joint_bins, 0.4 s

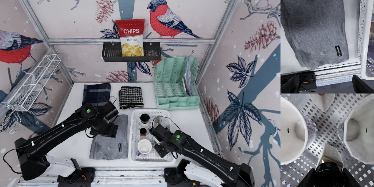R joints 49 54 42 -64 4 9, 120 -180 107, 19 14 -97, 63 -78 1, 43. L joints -48 81 81 -83 -3 -40, 171 119 199, 10 -5 -99, -15 -99 4, 85. Camera -121 -63 896, 63 0 -77, 0 -100 0

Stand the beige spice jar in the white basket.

128 127 129 128 129 127 114 128 128 128 128 128 128 254
